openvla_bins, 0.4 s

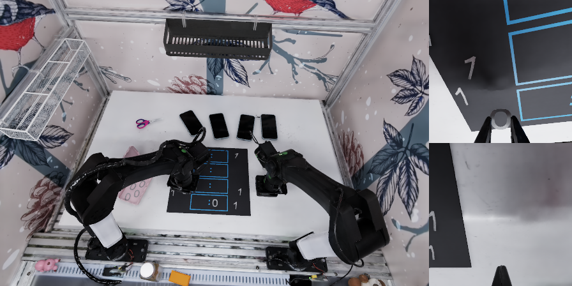R 192 189 847, -2 56 83, 100 4 0, 0. L -112 177 862, -5 57 82, 98 20 -8, 19. Camera 872, 2 -55 -83

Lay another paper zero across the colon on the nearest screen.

128 128 128 128 128 128 0 164 157 137 129 119 116 43
